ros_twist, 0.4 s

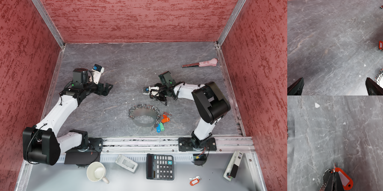R 299 -79 29, 27 51 -82, 96 -5 29, 1. L 306 197 155, 62 -43 -66, -47 -87 13, 92. Camera -189 -20 968, 46 0 -89, -1 -100 -1

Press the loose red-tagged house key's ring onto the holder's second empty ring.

right_twist: {linear: {x: -0.003, y: -0.003, z: 0.035}, angular: {x: 0.00, y: 0.00, z: 0.01}}
right_gripper: {position: 0.000}
left_twist: {linear: {x: 0.000, y: 0.000, z: 0.000}, angular: {x: 0.00, y: 0.00, z: 0.00}}
left_gripper: {position: 0.092}
